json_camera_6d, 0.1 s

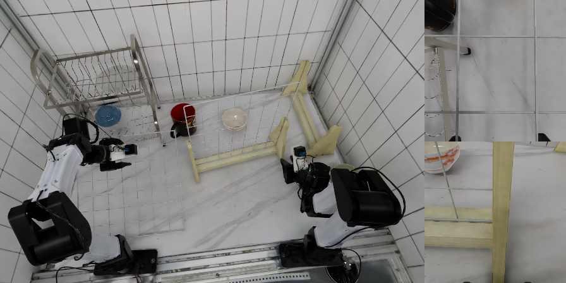R 296 73 913, -24 -53 81, 96 -24 13, 38. L -305 51 832, 45 10 89, 12 98 -17, 52. Camera 864, -3 -55 -83
{"right": {"position": [0.296, 0.073, 0.913], "rotation": [-0.129, -0.810, -0.573, 0.961, -0.245, 0.129], "gripper": 0.038}, "left": {"position": [-0.305, 0.051, 0.832], "rotation": [0.886, -0.182, -0.427, 0.120, 0.979, -0.167], "gripper": 0.052}}

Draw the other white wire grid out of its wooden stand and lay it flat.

{"right": {"position": [0.296, 0.073, 0.913], "rotation": [-0.129, -0.810, -0.573, 0.961, -0.245, 0.129], "gripper": 0.038}, "left": {"position": [-0.300, 0.065, 0.845], "rotation": [0.876, -0.219, -0.430, 0.126, 0.964, -0.235], "gripper": 0.012}}
